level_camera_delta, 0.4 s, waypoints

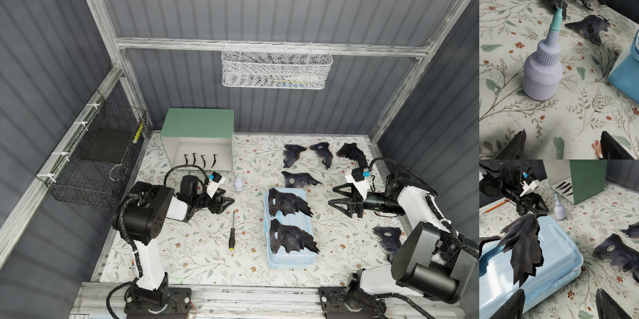R 322 685 392, -83 40 38, 49 20 85, 63. L -47 838 476, 80 44 42, 56 -29 -77, 65. Camera 877, 1 78 62, 100 -1 0

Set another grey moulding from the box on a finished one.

R457504482501490506499 L505487535543526489501
